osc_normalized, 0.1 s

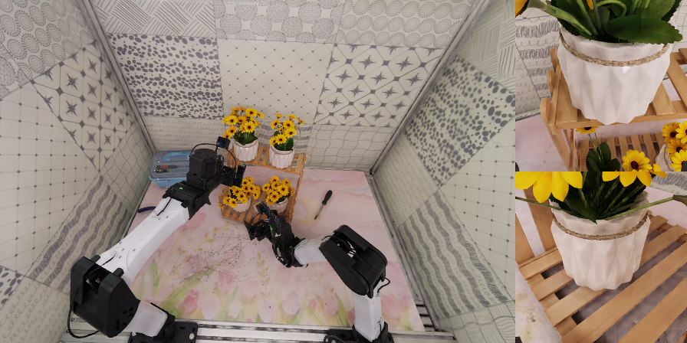R 390 39 67, 74 56 -37, 60 -80 -1, 94. L 452 133 318, 87 -32 -37, -34 -94 1, 94. Camera -59 39 857, 67 0 -75, 4 -100 3

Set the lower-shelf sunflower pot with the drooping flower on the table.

[0.000, 0.000, 0.000, 0.000, 0.000, 0.000, -1.00, 0.000, 0.000, 0.000, 0.000, 0.000, 0.000, -1.00]
